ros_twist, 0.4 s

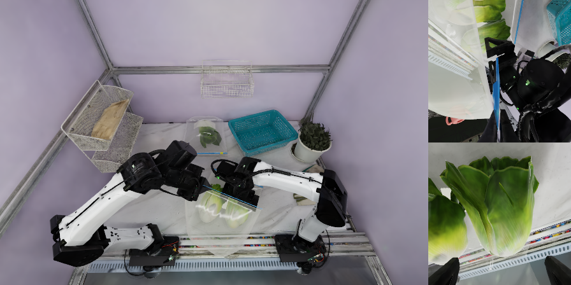R 132 -46 125, -8 3 -100, -41 -91 1, 93. L 114 73 319, 15 -62 -77, 81 -37 45, 3. Camera -162 52 874, 65 0 -76, -1 -100 -1

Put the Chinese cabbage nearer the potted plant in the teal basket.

right_twist: {linear: {x: -0.020, y: 0.012, z: -0.096}, angular: {x: 0.00, y: -0.01, z: 0.01}}
right_gripper: {position: 0.094}
left_twist: {linear: {x: 0.000, y: 0.000, z: 0.000}, angular: {x: 0.00, y: 0.00, z: 0.00}}
left_gripper: {position: 0.000}
